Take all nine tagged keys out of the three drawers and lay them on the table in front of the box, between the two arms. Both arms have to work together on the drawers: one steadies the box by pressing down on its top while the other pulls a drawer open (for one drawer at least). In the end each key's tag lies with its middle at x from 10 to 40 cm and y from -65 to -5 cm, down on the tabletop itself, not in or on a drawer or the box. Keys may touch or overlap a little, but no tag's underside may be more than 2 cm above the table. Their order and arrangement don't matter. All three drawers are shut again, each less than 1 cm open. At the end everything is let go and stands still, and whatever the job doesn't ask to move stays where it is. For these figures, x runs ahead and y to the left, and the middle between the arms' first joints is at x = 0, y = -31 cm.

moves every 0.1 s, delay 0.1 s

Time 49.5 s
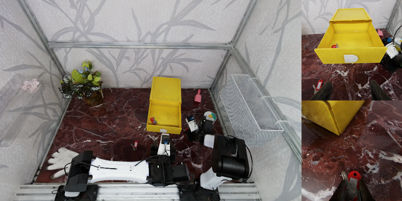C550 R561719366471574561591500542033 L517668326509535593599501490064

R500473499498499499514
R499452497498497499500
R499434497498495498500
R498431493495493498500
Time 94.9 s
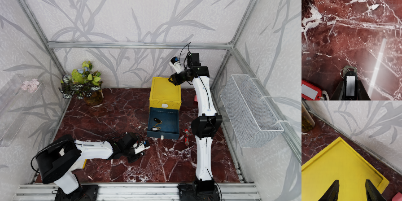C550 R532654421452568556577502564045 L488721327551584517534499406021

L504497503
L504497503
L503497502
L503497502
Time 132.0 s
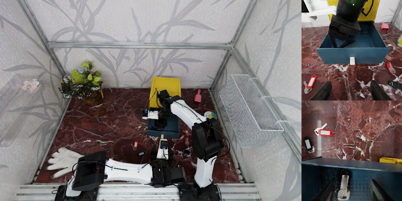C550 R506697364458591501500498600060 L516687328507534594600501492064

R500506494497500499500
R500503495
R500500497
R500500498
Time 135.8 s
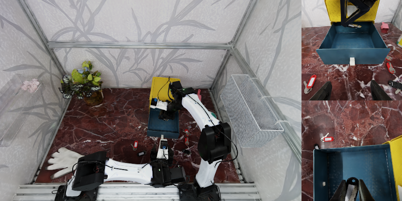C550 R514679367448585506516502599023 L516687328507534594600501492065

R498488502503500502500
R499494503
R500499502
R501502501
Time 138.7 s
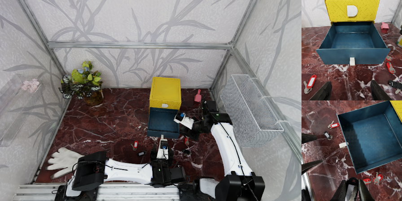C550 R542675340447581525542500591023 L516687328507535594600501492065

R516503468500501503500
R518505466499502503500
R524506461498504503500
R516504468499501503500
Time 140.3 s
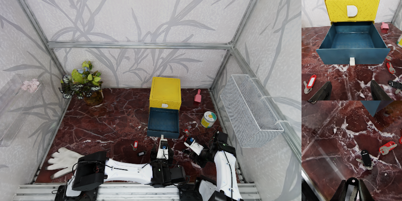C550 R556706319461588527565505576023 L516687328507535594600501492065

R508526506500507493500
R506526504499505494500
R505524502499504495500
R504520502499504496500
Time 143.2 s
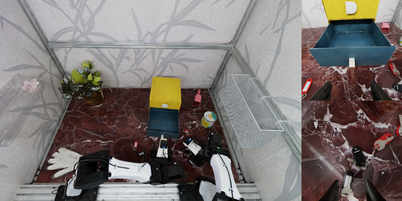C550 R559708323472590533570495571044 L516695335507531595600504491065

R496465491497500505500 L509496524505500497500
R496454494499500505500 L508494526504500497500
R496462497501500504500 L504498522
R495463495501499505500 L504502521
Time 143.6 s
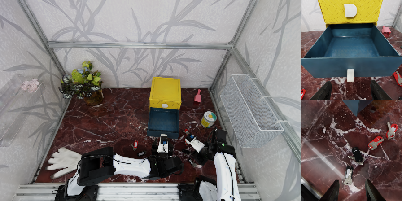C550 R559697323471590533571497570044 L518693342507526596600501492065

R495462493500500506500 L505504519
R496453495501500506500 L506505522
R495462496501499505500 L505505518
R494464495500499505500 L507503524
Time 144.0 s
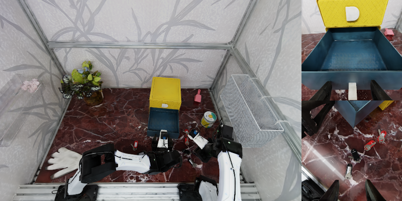C550 R559684323470588536572496569044 L518693347506526596600502493065

R494463494500499506500 L508502531
R495454497501499506500 L510501539
R495463497501499505500 L509500533
R492466502501499506500 L510498533500502498500
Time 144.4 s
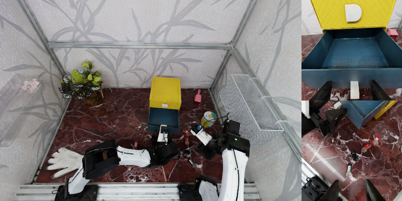C550 R559673323468587538573496569044 L518694357505527596600503494065

R490466507501499506500 L512497535500503498500
R490459515502500506500 L513497541500503497500
R491468512502500506500 L510497533500503497500
R489477519502501506500 L510498533500503497500
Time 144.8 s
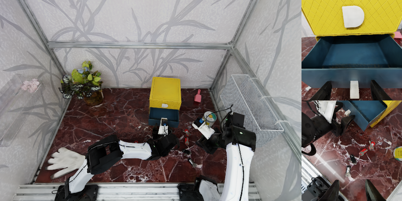C550 R558663327466585540572497569044 L519694367505527596600503494065

R487484526501502507500 L511498534501503497500
R485481537503502506500 L513498541501503497500
R491483533504503505500 L509498533501503497500
R492487537505503504500 L508497527501503498500
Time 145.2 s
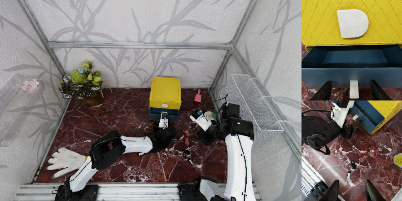C550 R554660335461584538572502570044 L520695377505527596600503494065

R492490540505503504500 L509497522501503498500
R489490548506502504500 L511497523501503497500
R493491539506503503500 L508498519500503497500
R493490541507503502500 L506499517500503498500
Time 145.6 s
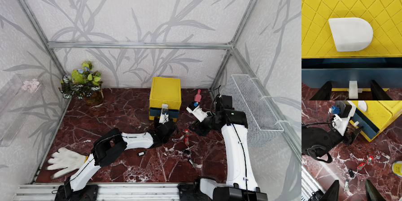C550 R551661345459583538573504569044 L521694383506527596600502493065

R493489543507503502500 L505499515
R491489551507502502500 L506499516
R494491541507503502500 L506500513
R494491541507503502500 L505500510
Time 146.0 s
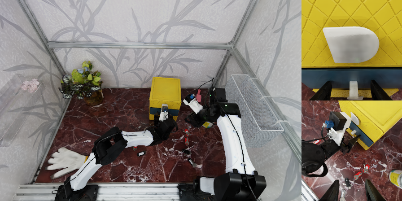C550 R548661357458581541573504568044 L521694386506527596600502493065

R493489543507503502500 L505500507
R490489551507502502500 L505500507
R493491542506502501500 L505500507
R493492541507502502500 L505500506
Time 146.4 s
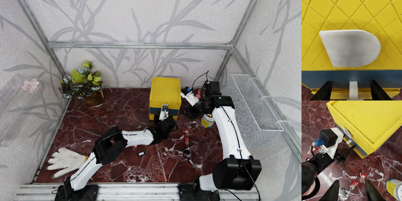C550 R545661368457579543574504567044 L522694386507527596600502492065

R493490543507502502500 L503501504
R491489551508502502500 L501500502
R493491542507501502500 L500499502
R493492541506502502500 L499510496
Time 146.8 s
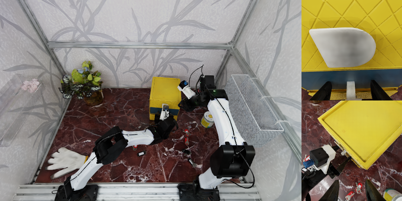C550 R542660379456577546575504566044 L523695387508528596600502491065

R492491543506502502500 L499522490500499499500
R489489551507502502500 L498533484
R491492540506501502500 L498531484499499500500
R492496539506501502500 L497533492498499499500
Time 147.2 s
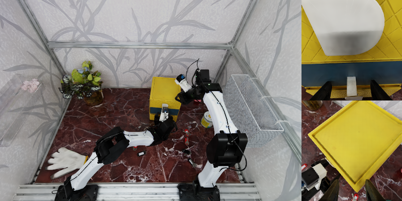C550 R539660391455575548575504566044 L522702386508529595599503490065

R492496541506502502500 L501530499
R490495551507502503500 L501534504499499497500
R492496541506501502500 L503527502
R492500540506501502500 L503512502500499496500
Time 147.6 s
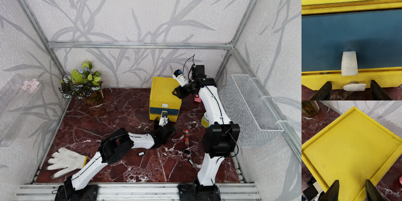C550 R536661402454573550576503565044 L522714385508532594599506490065

R492501540505501502500 L503496502502499495500
R490499544507501503500 L505488501502499494500
R491501540506501502500 L504490500502499495500
R494505531504501502500 L503493500502499496500
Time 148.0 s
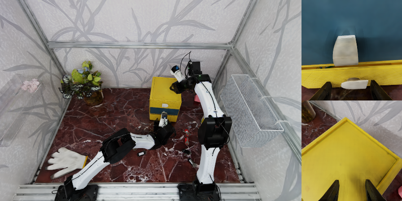C550 R533664413453571552576503564044 L522715386508532595599505490065

R496504526505501502500 L502493500501499496500
R497504523505501502500 L502494499501499496500
R497502519505501501500 L502494499501500497500
R498503515504500501500 L502495499
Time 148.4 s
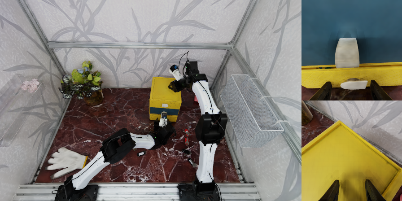C550 R533666417453570553577504564044 L522714386508531595600502491065

R500503511504500501500 L501495499
R501505509504500501500 L501496499
R502508507503500501500 L500497499
R503510503 L500498499
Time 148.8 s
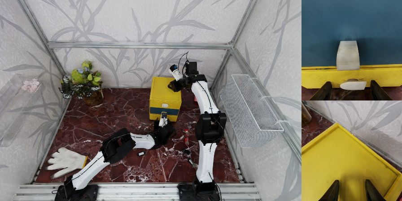C550 R532667420452568556577502564044 L522714386508530595600501491065

R504513499 L499498500
R504512498 L499498500
R504512498 L499498499
R504512498497500500500
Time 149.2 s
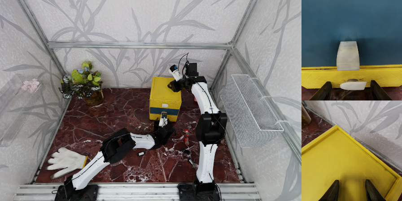C550 R532667420452566558577500564044 L522714386508530595600501491065

R504512498496500500500
R504512497496500499500
R502512497496500499500 L499498500
R501511497496500499500 L500497500
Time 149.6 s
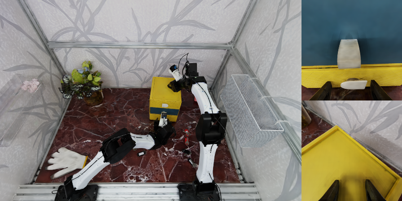C550 R532667420451566558577500564045 L522714386508531595600501491065

R501511497496500500500 L501497500
R502511497496500500500 L500497500
R501511497496500500500
R501511497496500499500
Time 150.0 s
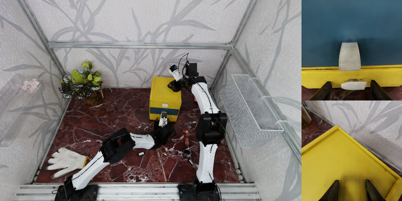C550 R532667420451565558576500564045 L522713386508530595600501491065

R501511497496500499500
R501510497497500499500
R501509498497500500500
R501509498497500500500
R501509498497501499500
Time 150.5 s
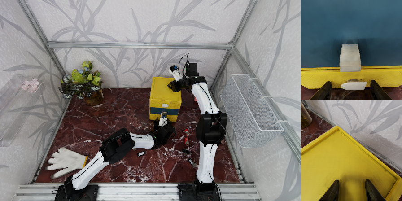C550 R532667420451565558576500565045 L522713386508530595600501491065

R501509498497501499500
R501509498497501499500
R501509498497501499500
R501509498497501499500
R501509498497501499500
R501509498497501499500
R502511497497501499500 L502501500500499500492
R503513497497501499500 L503501500500499500492
R502513497497501499500 L502501501500498500484
R502512497496501499500 L502500502500498500484
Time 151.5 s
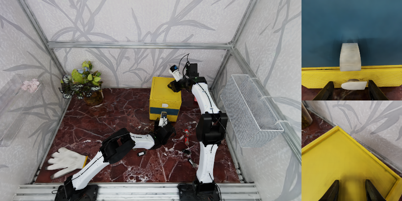C550 R532667420450564558576500565045 L522713386508530595600501491055

R502512497496501499500 L502500502500498500484
R502512497496501498500 L500500502501498500484
R502513496495501498500 L498500487501498499484
R502513497495502498500 L497500472501498499484
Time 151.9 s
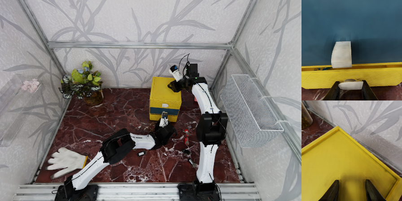C550 R532667420450564558576500565045 L523713385509531595599502490036

R503513497495502498500 L495500475501497499492
R503512497495502498500 L494500467501497499492
R503512497495502498500 L494500464501497500492
R502512497496502498500 L493500456
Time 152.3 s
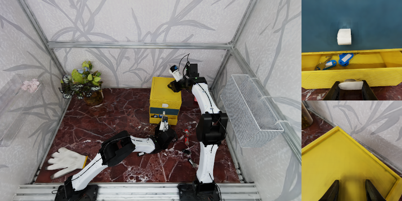C550 R532667420450564558576500565045 L523713376509531595600502491036

R503512497496502499500 L492500453
R503512497496502499500 L492500452
R504512497495502498500 L493499455
R503512497495502498500 L493499467
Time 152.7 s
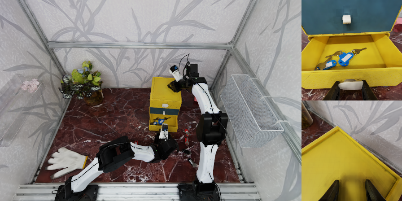C550 R532667420449564558576500566045 L522713361508531595600502491036

R503512497495502498500 L494499473
R503512497495502498500 L494499476
R504512497495502498500 L493499477
R504512497495502498500 L493499479
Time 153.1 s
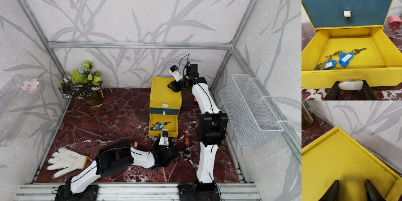C550 R532667420449564558575500566045 L521713354508531595600502491036

R503512497495502498500 L494499482
R503512497495502498500 L494499485
R503512497495502498500 L494499487
R504512497495502498500 L494499487
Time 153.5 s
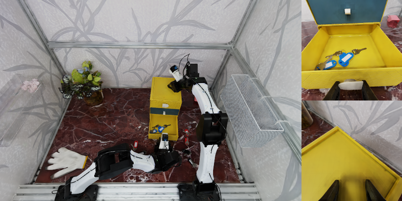C550 R532667420449564558575500566045 L521713350508531595600502492036

R504512497495502498500 L494499488
R504512497495502498500 L494499488
R503512497495502498500 L494499491
R503512497495502498500 L494499494
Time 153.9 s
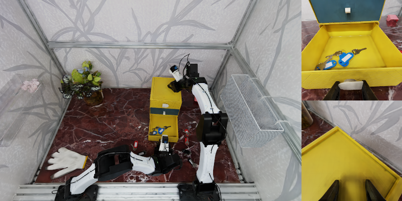C550 R532667420449564558575500566045 L521713347507531595600502492036

R503512497495502498500 L494499496
R504512497495502498500 L494499497
R504512497495502498500 L494498497
R504512497495502498500 L494499497
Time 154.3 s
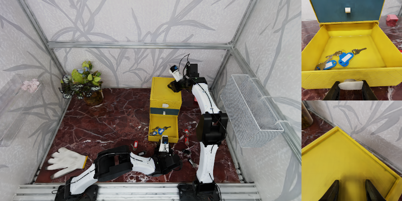C550 R532667420449564558575500566045 L521713346508531595600502492036

R503512497495502498500 L494499498
R503512497495502498500 L495499500
R503512497496502498500 L496499501
R504512497495502498500 L497499501
